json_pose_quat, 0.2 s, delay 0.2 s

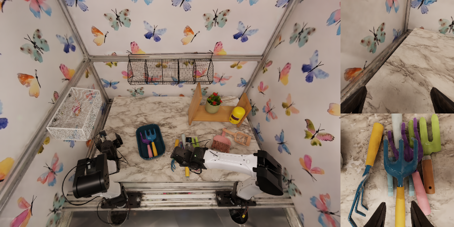R 190 -52 104, 46 1 -89, 0 -100 -2, 35. L 325 425 101, 85 43 -30, 45 -89 2, 93. Camera -110 51 902, 62 -1 -79, -1 -100 0
{"right": {"position": [0.190, -0.052, 0.104], "rotation": [0.008, -0.972, 0.004, -0.235], "gripper": 0.035}, "left": {"position": [0.325, 0.425, 0.101], "rotation": [0.132, -0.783, -0.193, -0.577], "gripper": 0.093}}

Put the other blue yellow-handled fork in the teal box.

{"right": {"position": [0.170, -0.057, 0.056], "rotation": [-0.006, -0.975, 0.005, -0.224], "gripper": 0.036}, "left": {"rotation": [0.131, -0.782, -0.194, -0.577]}}
